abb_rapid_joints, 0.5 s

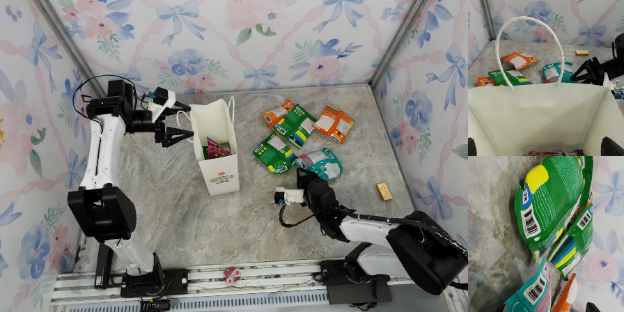R joints 33 75 13 33 20 -80, 300 -179 73, 87 16 -47, 46 11 88, 53. L joints 3 105 106 -76 75 75, 372 165 326, 12 -96 -26, -99 -12 1, 83. Camera -103 46 970, 49 0 -87, -5 -100 -2
T_ROB_R: MoveAbsJ [33.0,75.2,12.6,32.9,19.8,-80.4], vmax, fine, tool0;
T_ROB_R: g_MoveTo 52.7;
T_ROB_L: MoveAbsJ [3.2,104.9,105.6,-76.0,74.9,74.8], vmax, fine, tool0;
T_ROB_L: g_MoveTo 83.2;

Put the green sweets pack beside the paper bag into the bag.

T_ROB_R: MoveAbsJ [32.8,75.8,12.6,34.4,18.5,-80.5], vmax, fine, tool0;
T_ROB_R: g_MoveTo 51.7;
T_ROB_L: g_MoveTo 81.2;
